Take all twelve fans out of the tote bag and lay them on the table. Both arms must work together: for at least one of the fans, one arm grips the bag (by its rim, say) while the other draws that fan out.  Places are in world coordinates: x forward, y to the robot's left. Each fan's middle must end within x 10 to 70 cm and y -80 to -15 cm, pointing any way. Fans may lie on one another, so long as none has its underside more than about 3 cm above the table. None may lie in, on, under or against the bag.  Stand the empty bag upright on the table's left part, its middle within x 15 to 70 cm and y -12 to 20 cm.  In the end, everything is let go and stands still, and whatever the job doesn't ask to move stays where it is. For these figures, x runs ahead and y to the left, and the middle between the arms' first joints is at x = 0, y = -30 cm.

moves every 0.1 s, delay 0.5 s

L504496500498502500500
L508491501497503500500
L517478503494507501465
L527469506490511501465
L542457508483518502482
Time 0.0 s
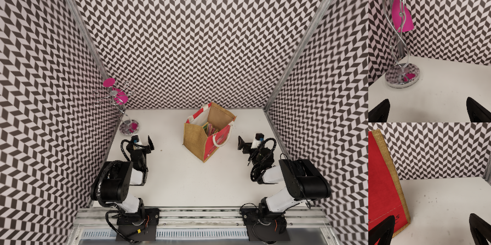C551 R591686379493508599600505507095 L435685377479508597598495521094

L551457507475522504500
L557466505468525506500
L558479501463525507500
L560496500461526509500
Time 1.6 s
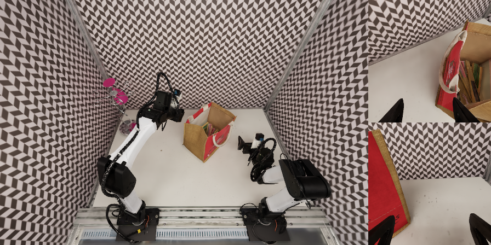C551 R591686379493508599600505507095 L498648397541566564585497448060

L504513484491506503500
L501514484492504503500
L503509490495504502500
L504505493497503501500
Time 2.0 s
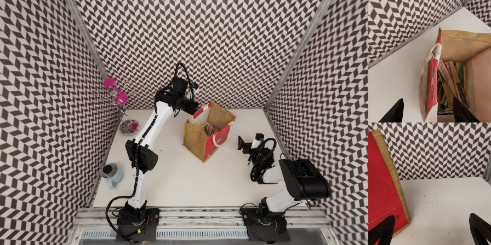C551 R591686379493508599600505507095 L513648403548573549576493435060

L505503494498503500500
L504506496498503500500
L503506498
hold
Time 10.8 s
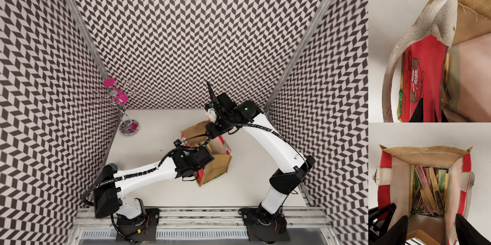C551 R532650360473591533586507551061 L509675342512574566577451541012

R501504495497500499500 L497498503
R500503497 L497499503
R500502498 L498499502
R500501499 L498499501
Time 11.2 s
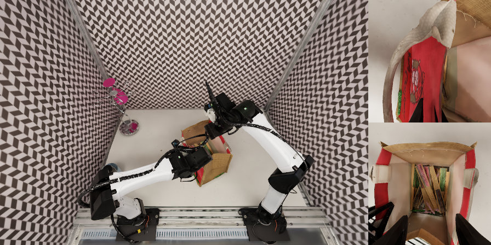C551 R532650359474591532586507551061 L508673342512572568575449542012

hold
hold
hold
hold
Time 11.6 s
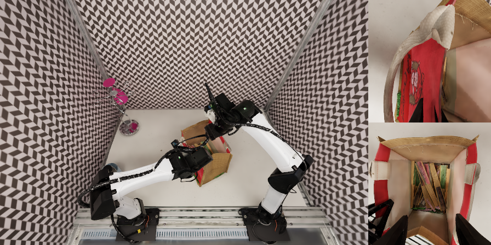C551 R532650358475592530586507550061 L508673342511571569574448542012

R498508499499501499483
R497517498497501497483
R494540494492502494491
R492559492489503491500
R490574493488500489500
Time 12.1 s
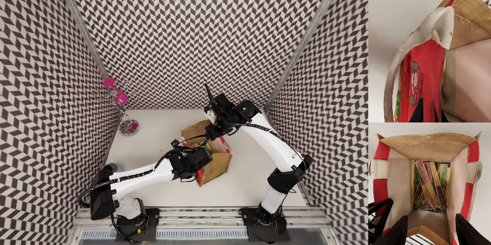C551 R532651358475592529586507550061 L508673343511571570574447542012

R487579496490498490500
R487572503495491493500
R486564507499485495500
R486555511503480498500
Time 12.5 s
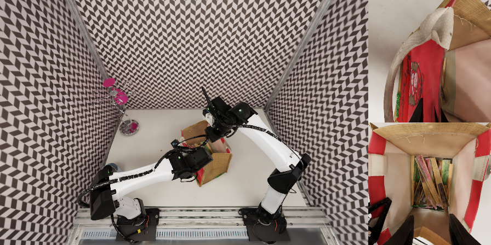C551 R531660355480596522587507549045 L508672343511571570574447542012

R486551511504476499500
R489540509504479499500
R491530508503483499500
R494517506503488500500
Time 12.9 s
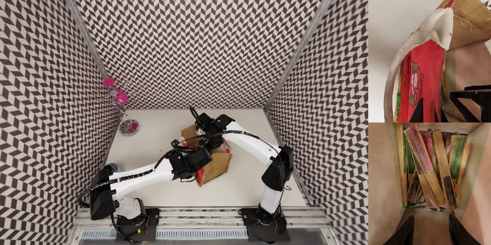C551 R528685352491599509584503554045 L508672343511571570574447542012

R497509503502492500500
R501506500501495499500
R502506499500497499500
R503506498
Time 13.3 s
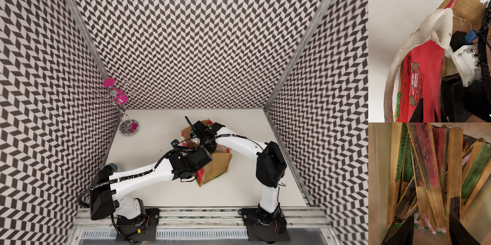C551 R525698355491599509573501568045 L508672343511570570574448542012

R503506498
R503505498
R502503499
R502502499
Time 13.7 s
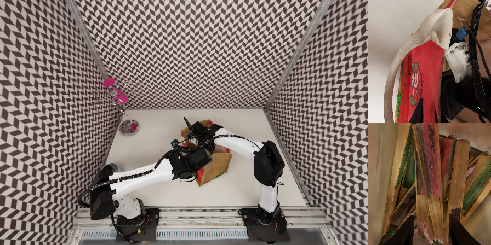C551 R523699356489599511569500572045 L507672343510571570575448542012

hold
hold
hold
hold
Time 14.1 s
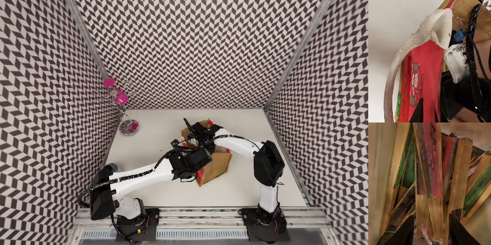C551 R524701356489599510568500573045 L507672343510571570575448541012

R499503503501498499493
R497506505502496499493
R496510507502494498500
R495512508503493498500
R496508507503494498500
R497502505503496499500
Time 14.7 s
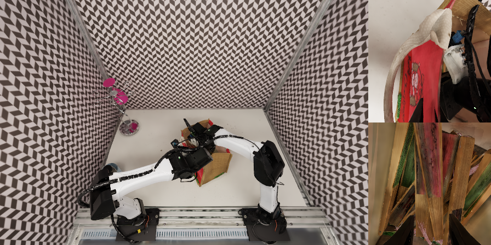C551 R524701356490599510568500573042 L507672343510571570575448541012

R498499503502498500500
R498498502
R498499502
R499499502
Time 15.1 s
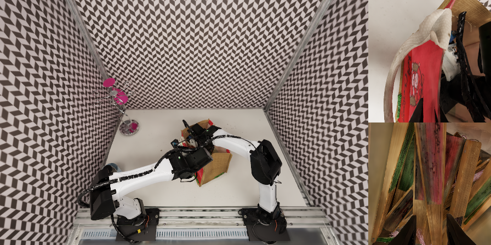C551 R523705357491599510564498577038 L507672343510571570575448541012

R499499501
R499499501
hold
hold
